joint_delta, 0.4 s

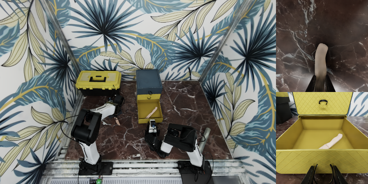R joints 65 120 29 66 62 22, 280 -50 40, 98 4 -20, 4 -100 1, 31. L joints -19 105 61 -29 -20 -41, 371 233 26, 36 21 -91, 42 -91 -4, 16. Camera -105 59 902, 62 -2 -78, -1 -100 1

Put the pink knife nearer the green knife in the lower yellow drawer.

R500500500500500500493 L383419587427532674484
